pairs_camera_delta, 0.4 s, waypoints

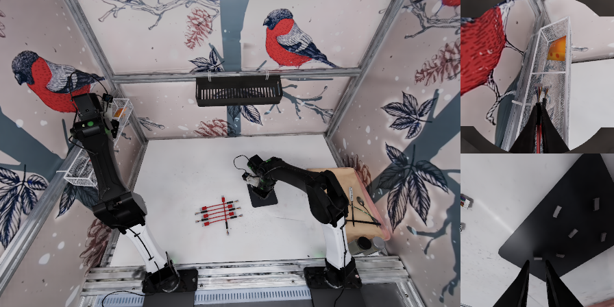R 154 202 946, 0 62 78, 62 -62 49, 25. L -493 -105 758, -50 -13 86, 84 19 52, 7. Camera 891, -1 -64 -77

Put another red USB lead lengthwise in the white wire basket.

R: position x=+0 y=-1 z=+3 rotation rx=+0.6 ry=+0.3 rz=+0.4 grip=+1 | L: position x=+0 y=+1 z=+1 rotation rx=-0.2 ry=+0.1 rz=-0.1 grip=+12
